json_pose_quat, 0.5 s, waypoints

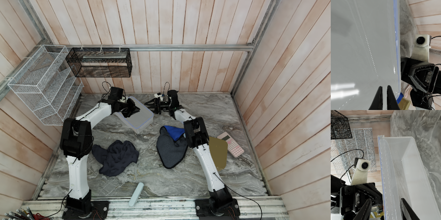R 559 46 86, 5 99 -9, -8 -9 -99, 39. L 520 99 101, 40 -60 -69, 38 -57 73, 8. Camera -122 -64 890, 63 -1 -78, -1 -100 0
{"right": {"position": [0.559, 0.046, 0.086], "rotation": [0.673, -0.738, 0.049, 0.009], "gripper": 0.039}, "left": {"position": [0.520, 0.099, 0.101], "rotation": [0.378, 0.880, 0.265, 0.116], "gripper": 0.008}}

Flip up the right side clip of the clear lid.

{"right": {"position": [0.557, 0.047, 0.095], "rotation": [0.684, -0.729, 0.022, 0.001], "gripper": 0.033}, "left": {"position": [0.514, 0.101, 0.089], "rotation": [0.359, 0.886, 0.275, 0.103]}}
